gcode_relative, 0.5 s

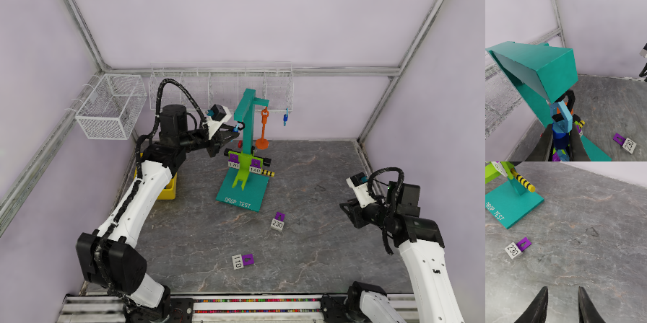R 259 -286 216, 66 29 -69, 40 -92 0, 30. L 408 75 393, 46 -86 -20, -88 -42 -21, 15. Camera -102 56 877, 63 -1 -77, -1 -100 1

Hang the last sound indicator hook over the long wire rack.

T1 G91 G1 X0.0 Y0.0 Z0.0 A0.0 B0.0 C0.0 S30.9
T2 G91 G1 X2.4 Y5.4 Z5.7 A0.0 B0.0 C0.0 S0.0
